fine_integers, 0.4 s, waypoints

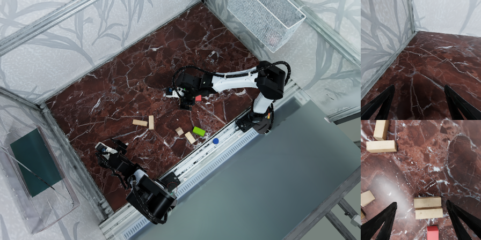R 296 -40 66, 31 37 -88, 80 -60 3, 92. L 311 395 66, 87 27 -41, 29 -96 0, 92. Camera -10 188 1064, 21 -16 -96, -60 -80 0
29608,-3960,6588,-25620,-12826,-6744,9154,31085,39500,6581,-24874,-3754,-16047,9220

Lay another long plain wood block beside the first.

31261,5569,6817,-25922,-11804,-7159,5228,31221,39517,6976,-24726,-3584,-16239,9220
